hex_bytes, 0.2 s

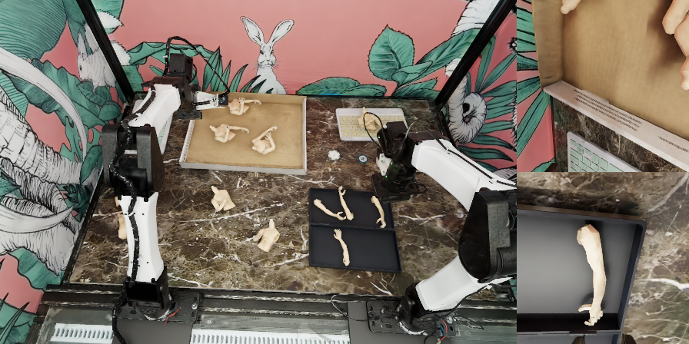R 342 743 384, 13 99 0, 99 -13 2, 21. L -207 712 700, 2 83 56, 4 56 -83, 50. Camera 831, -1 84 54, 100 1 0

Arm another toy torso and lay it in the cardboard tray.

800800800800800800C8570C89F78179D77E75372A
